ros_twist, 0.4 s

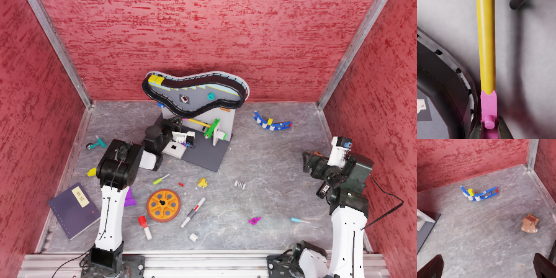R 301 -375 231, 87 3 -49, -9 -97 -21, 91. L 564 113 109, 86 -50 -1, 0 1 -100, 14. Camera -132 21 962, 57 -3 -82, -1 -100 3

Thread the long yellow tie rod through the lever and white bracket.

right_twist: {linear: {x: 0.000, y: 0.000, z: 0.000}, angular: {x: 0.00, y: 0.00, z: 0.00}}
right_gripper: {position: 0.091}
left_twist: {linear: {x: 0.001, y: -0.001, z: 0.001}, angular: {x: 0.01, y: -0.01, z: 0.06}}
left_gripper: {position: 0.000}
